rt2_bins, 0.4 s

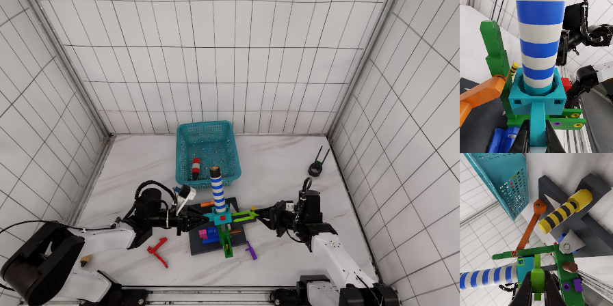R 241 -161 134, 40 82 -42, -60 -11 -79, 11. L 217 20 150, 8 -97 -21, -83 -18 52, 14. Camera -123 -60 886, 65 0 -76, 0 -100 0

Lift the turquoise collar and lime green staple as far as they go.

0 128 128 128 128 128 127 255 128 128 128 128 128 128 255
